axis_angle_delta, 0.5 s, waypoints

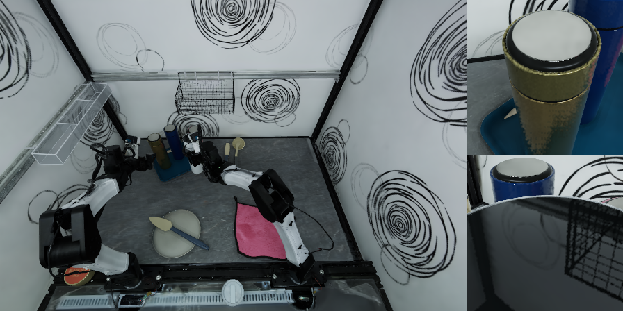R 489 116 206, 77 59 -23, 61 -79 2, 64. L 451 326 207, 89 -19 -42, -20 -98 0, 83. Camera -133 -56 881, 65 -2 -76, -2 -100 0

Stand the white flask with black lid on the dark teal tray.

right position: 3.2 7.5 0.9; rotation: 0.66 -0.49 0.57 4.2; gripper: 2.3
left gripper: 8.4
